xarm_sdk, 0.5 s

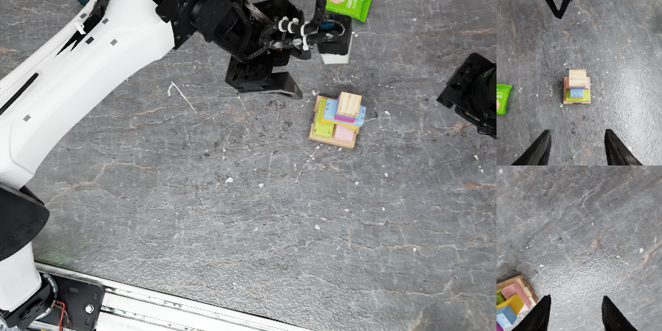R 403 -252 129, 16 -6 -99, -38 -93 0, 50. L 373 -8 189, 0 -64 -77, -100 0 0, 50. Camera 141 0 755, 17 4 -98, 23 -97 0
right.set_servo_cartesian([403.2, -252.5, 128.6, -179.8, -9.7, -22.1])
right.set_gripper_position(458)
left.set_servo_cartesian([373.1, -8.3, 188.9, 179.8, -39.9, -90.0])
left.set_gripper_position(456)

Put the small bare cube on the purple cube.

finish()
